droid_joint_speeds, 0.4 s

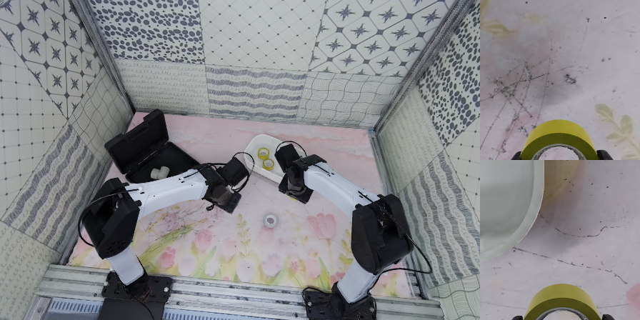R joints 27 100 73 -53 15 53, 330 -174 87, 25 -15 -96, -44 -90 2, 45. L joints -46 98 69 -45 -7 -17, 277 59 82, 26 -12 -96, -44 -90 -1, 47. Camera -106 -6 886, 57 4 -82, 9 -100 1

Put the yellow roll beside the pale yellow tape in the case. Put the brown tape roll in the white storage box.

[-0.01, 0.00, 0.00, 0.00, 0.00, -0.01, 0.66, 0.01, 0.00, 0.00, 0.00, 0.00, 0.01, 0.66]
